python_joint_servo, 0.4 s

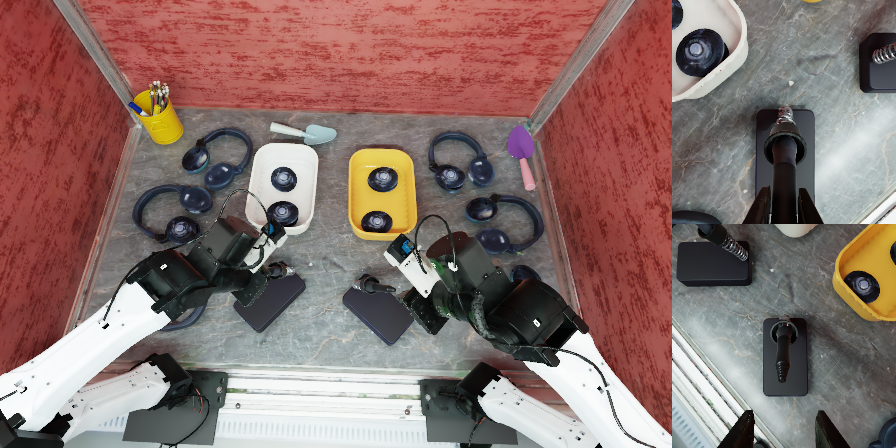R joints 42 57 70 -73 -4 -5, 159 -146 248, 33 39 -86, 75 -66 -1, 34. L joints -40 66 57 -54 1 1, 209 127 170, 35 -31 -88, -66 -75 -1, 16. Camera -26 -18 901, 43 0 -90, 3 -100 1
right.servo_j([0.732, 0.993, 1.230, -1.269, -0.072, -0.092])
right.gripper.move(0.034)
left.servo_j([-0.692, 1.144, 1.002, -0.937, 0.009, 0.021])
left.gripper.move(0.016)

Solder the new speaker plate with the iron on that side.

right.servo_j([0.738, 0.982, 1.176, -1.177, -0.066, -0.089])
left.gripper.move(0.034)
